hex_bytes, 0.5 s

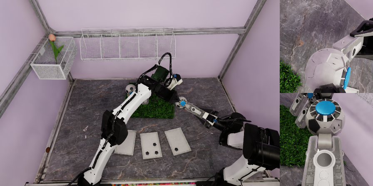R 322 747 478, -75 8 66, 50 -58 64, 47. L 192 681 521, 74 67 5, 46 -45 -77, 18. Camera 878, -1 77 64, 100 1 0

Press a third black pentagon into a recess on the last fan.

7E88147EE800800800FC17FA7F676C800800800DFF
